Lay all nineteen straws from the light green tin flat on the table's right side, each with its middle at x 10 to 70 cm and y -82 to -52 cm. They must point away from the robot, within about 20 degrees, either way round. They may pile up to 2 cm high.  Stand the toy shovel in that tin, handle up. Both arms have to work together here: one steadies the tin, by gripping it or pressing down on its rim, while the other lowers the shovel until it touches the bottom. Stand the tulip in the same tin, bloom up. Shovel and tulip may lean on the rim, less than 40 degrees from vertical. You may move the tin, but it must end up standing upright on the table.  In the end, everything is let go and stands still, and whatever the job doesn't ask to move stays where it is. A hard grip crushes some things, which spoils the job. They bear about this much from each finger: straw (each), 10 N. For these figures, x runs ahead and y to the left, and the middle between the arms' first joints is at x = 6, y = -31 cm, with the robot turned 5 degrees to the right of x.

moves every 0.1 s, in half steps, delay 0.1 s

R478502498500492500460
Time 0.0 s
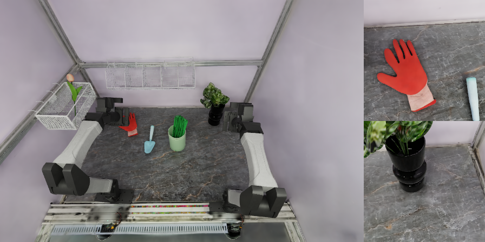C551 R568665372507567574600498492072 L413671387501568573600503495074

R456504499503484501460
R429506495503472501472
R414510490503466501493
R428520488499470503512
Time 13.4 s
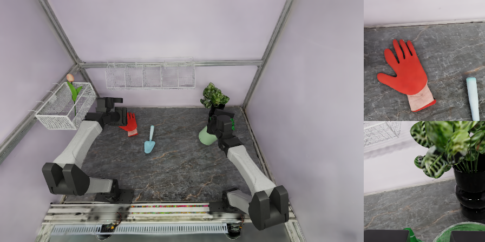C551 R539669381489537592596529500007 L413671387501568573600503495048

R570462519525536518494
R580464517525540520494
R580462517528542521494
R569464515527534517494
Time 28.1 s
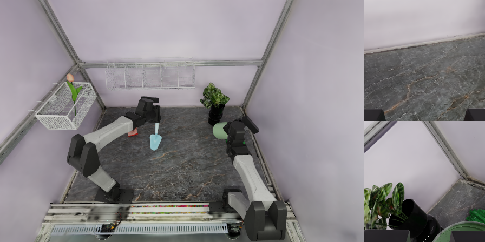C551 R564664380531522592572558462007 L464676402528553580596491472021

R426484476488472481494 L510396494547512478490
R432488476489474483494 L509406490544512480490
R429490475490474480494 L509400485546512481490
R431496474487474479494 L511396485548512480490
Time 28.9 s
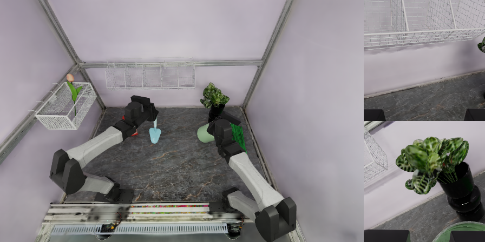C551 R537661376501528596588544486007 L463657399537520591593491464021

R439520473484480476494 L507396469548514480490
R438520471485480474494 L505396465548514480490
R443518472486482476494 L505400464546514481490
R444520469487482473494 L503400460548514480490
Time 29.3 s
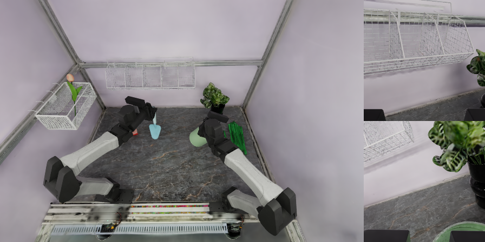C551 R523663372488536593593536498007 L462648396541502591591492459021

R446522468489482472494 L501400456549514482490
R445524466489482472494 L500404452549514482490
R446526464488482470494 L500406452545512484490
R448526463490484470494 L500412452543512484490
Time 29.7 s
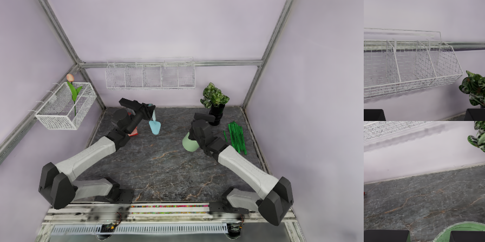C551 R510666367477543588595528511007 L462638393544485589589494455021

R447526461490482470494 L498416453541512485490
R474520474495490476494 L499434461532510489490
R476520473495492476494 L499446466527510491490
R472522468496490474494 L500452468524508490490
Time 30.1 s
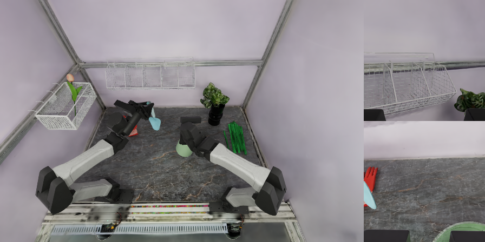C551 R499669362471550582595520522007 L461631390545472585588496452021

R453526459495484472494 L498458468522508491490
R467522466496488476494 L499462470520506492490
R474524468498490475494 L499466472517506493490
R475524465499490472494 L500468474515506494490
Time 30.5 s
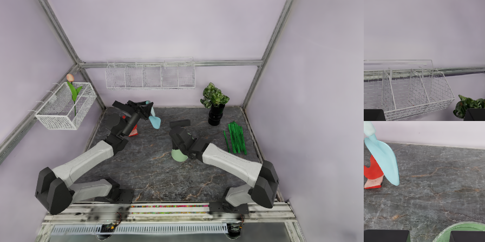C551 R489673356466555576594514532007 L461629389545467583587496451021

R464526461499488472494 L499470477513506495490
R476520469499490477494 L499472477513506495490
R490522476502494478494 L499472477513506495490
R499522481502496480494 L501476480511506495490
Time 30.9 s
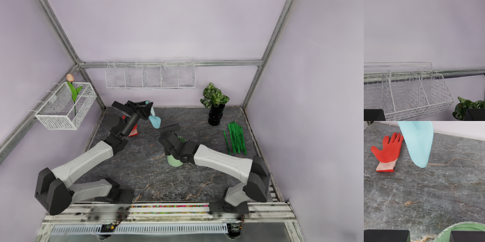C551 R481676349463559572591508540007 L461628388545465582587497450021

R497522482502496480494 L501482487509504496490
R498518486503498481494 L504494494
R508520493505500485494 L504502498
R515518500505502487494 L501504502
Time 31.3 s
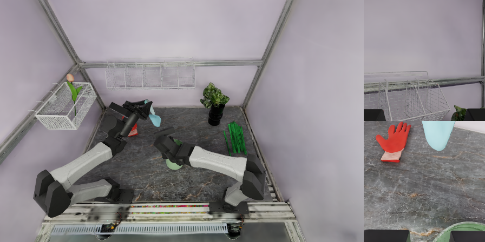C551 R477680346463562569590504544007 L461624385546460579586497448021

R516520502506504489494 L499504503
R516522502506504489494 L499504503
R518528501506504489494 L499504503
R519532503506504489494 L499504503
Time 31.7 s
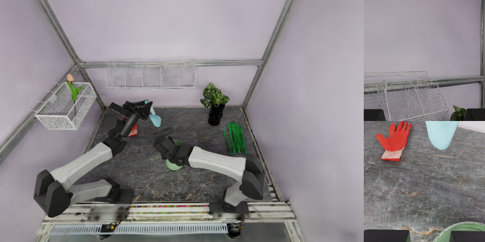C551 R477680346463562569589503545007 L461624385547460579585497448021

R519536503506504489494 L499504503
R515532505507504491494 L499504503
R513528505507504491494 L499504503
R513522505507504491494 L499504503
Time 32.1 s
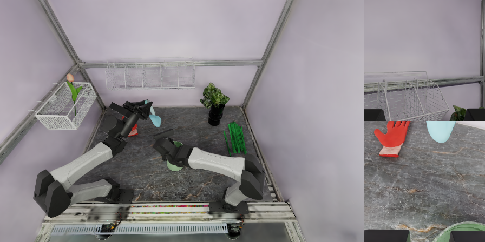C551 R477683345464563569590502544007 L461624385547460579585497448021

R513518505505504491494 L499504503
R515516505506504493494
R515516505506504493494
R515516505506504493494
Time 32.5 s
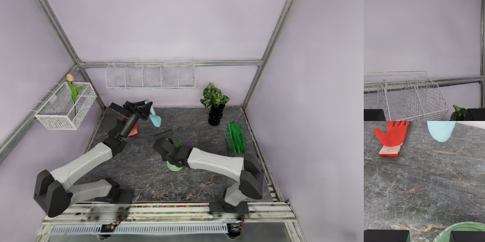C551 R477684346464563569590502544007 L461625385547460579585497448021

R514514503505502491494
R510506503504502494494
R505500502
hold
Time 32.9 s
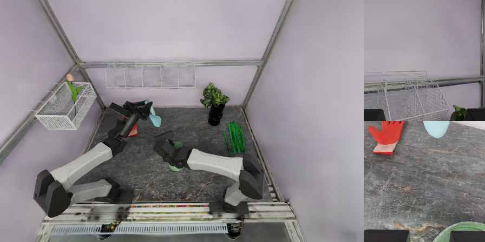C551 R479685346467562571590498543007 L461625385547460579585497448021

hold
hold
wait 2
R500502500500500500516
R500500500500500500516
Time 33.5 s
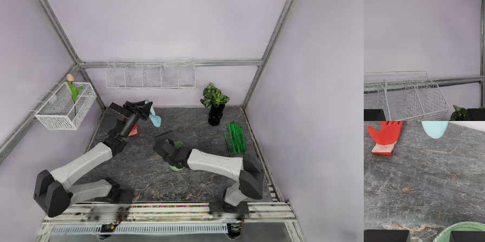C551 R479686346468562571590498543007 L461625385547460579585497448021

R500500500500500500516
hold
hold
hold
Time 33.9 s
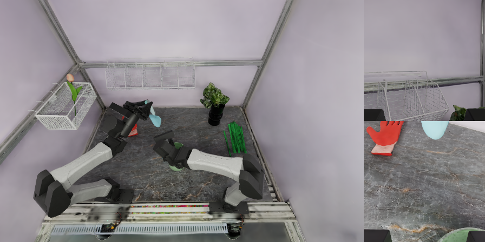C551 R479685346468562572590498543023 L461625385547460579585497448021

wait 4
R499496498
R499490498
R499470498498498501500
R502452499
R509434501499490503500
R518424501500484504500
R533434497499470507500 L516500487498506501490
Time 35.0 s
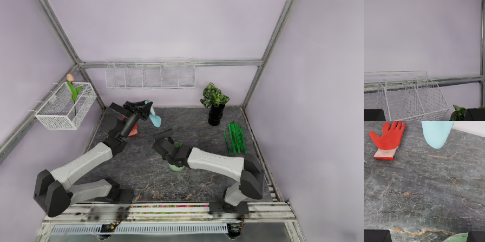C551 R479681347466561572590498544023 L462625385547460579585497448021

R548438500500462511500 L531500474500512500490
R553454498503452514500 L551500455500520500490
R551478492507446512500 L563498442500526500490
R525492488506454508500 L545496456500518500490
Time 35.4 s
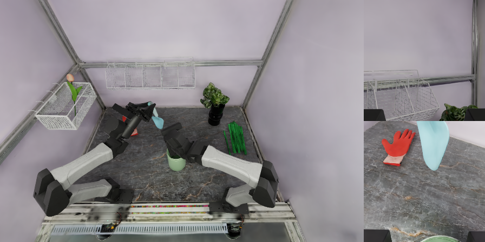C551 R487674348454558567583501555023 L467625381552461576582497442021

R512488487506452510500 L541492453500518500490
R509482485511450515500 L544492445502520499490
R514482488511458517500 L543492446502520499490
R522482485516458517500 L544492439502522499490
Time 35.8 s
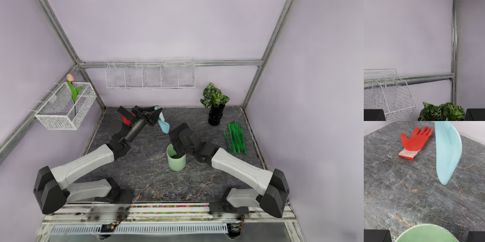C551 R493676348441556558571502570023 L476626374561461569574497433021

R518480480517452519500 L543490437502522499490
R515484483516458517500 L538488441502520499490
R512484482515460515500 L538488441502520499490
R504484479515462515500 L532488446502518499490
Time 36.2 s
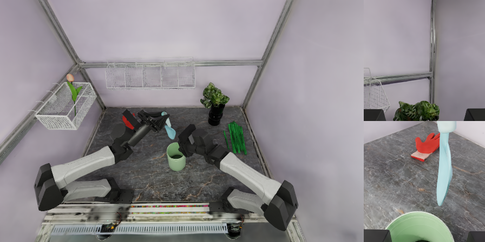C551 R498677347430550551560502580023 L485626365569461561566498425021

R507488480514466514500 L532488446502518499490
R506486482513474512500 L521490461502514499490
R500484485511478511500 L517488467502510499490
R499484487508482510500 L514490471499510498490
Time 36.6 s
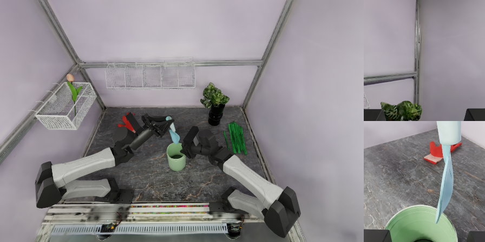C551 R500678346422546543549501587023 L490626358574461555559498419021

R503484490508486510500 L515488468499510498490
R503488492507488508500 L513490473499508498490
R503488492507490508500 L511490478499508498490
R501486493507492506500 L508488482500506500490
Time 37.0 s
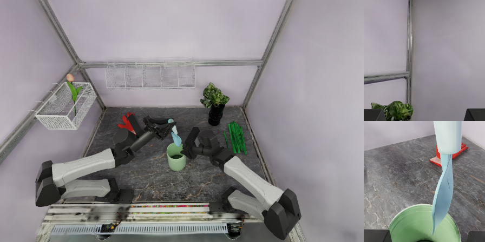C551 R500678345419543540545501589023 L493626354577461551555498416021

R502486495505494507500 L508490484500506500490
R502484495505494507500 L509490481500506500490
R503484497505496507500 L511488480499506498490
R503486497504496505500 L507490486
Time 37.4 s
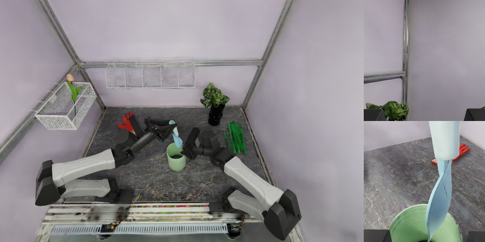C551 R500678344418542539544500590023 L494626352578461549553498415021

R501486497504496505500 L505488491
R499492498 L502488495
L500488496
L500488496
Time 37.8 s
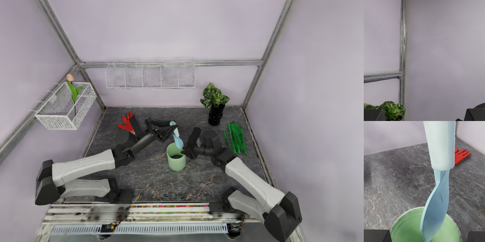C551 R500676344417540539542500591023 L495626351578461548552498414021

L500488496
L500488496
L501488497
L500488500
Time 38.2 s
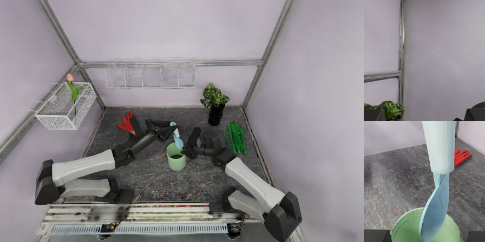C551 R500676344417540538542500591023 L495626350579462548551498414021

L498488501
L498488501
L498494501
hold
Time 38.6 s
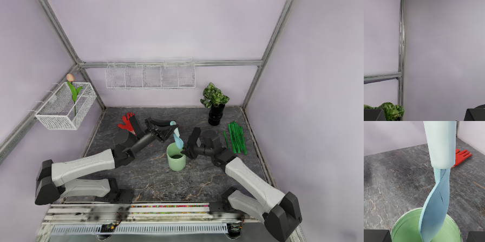C551 R500676344417540538542500591023 L495625350579461548551498414021

hold
hold
R503510501500502500485 L498504501
R503518501500502500485 L496510502
R503530501500502500494 L493516503501500502490
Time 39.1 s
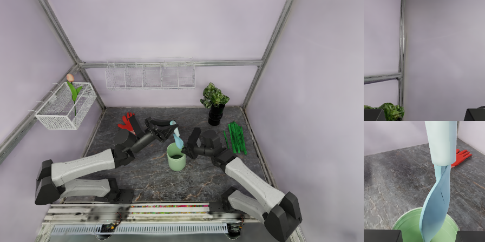C551 R501677344417540538542500591007 L495625350579461548551498414021

R501532502500502500507 L492524506
R500526504 L491536504501498502490
R499518507 L487548505
R502518504 L484564502500498504490
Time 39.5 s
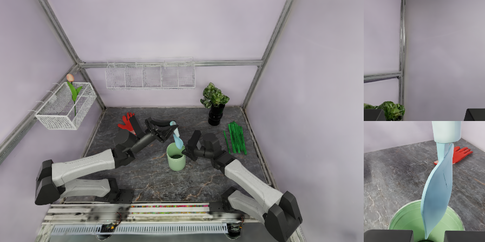C551 R500681344416538539542499591004 L495628351579463549552498414021

R503516501 L483564501
R504516498494502496500 L481570497501502502490
R504518498494502496500 L480574493501504502490
R504518498494500496500 L482548492
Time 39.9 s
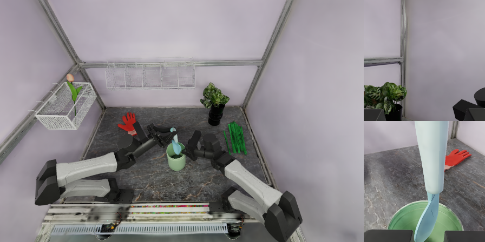C551 R500681344416537539542498591004 L494640351581469551553498415021

R504518498494502496500 L487548488501506497490
R504516498494500496500 L492552486499506498490
R503516497494500496500 L493546488499506498490
R503516497494500496500 L499562492496504502490
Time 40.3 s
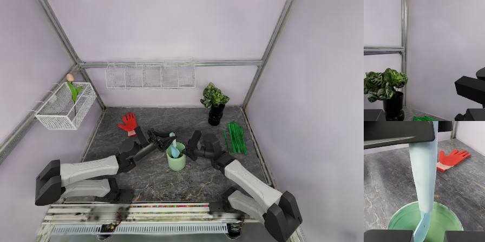C551 R500681345416537540542498591004 L492649351581473551553498415021

R501516497494500496500 L506572493493504505490
R501516497494500496500 L504564494495504504490
R503516497494500496500 L505568496493500505490
R503514497494500496500 L504556494496500502490
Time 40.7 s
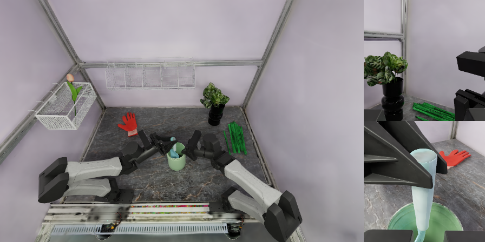C551 R500681345416537540542498591004 L493659351583479552553497415021

R504514494494500496500 L505554496496498502490
R504514494494500496500 L501550497496496502490
R504512494494500496500 L500540500498496501490
R504514494494500496500 L497532499499496498490
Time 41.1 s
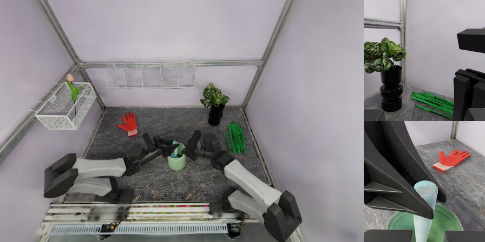C551 R500681345416537540542498591004 L495667351583483553553497415021

R504512494494500496500 L496528500499496498490
R504510494494500496500 L493524499
R504512494494500496500 L495522498499498498490
R504510494 L494524496500498500490
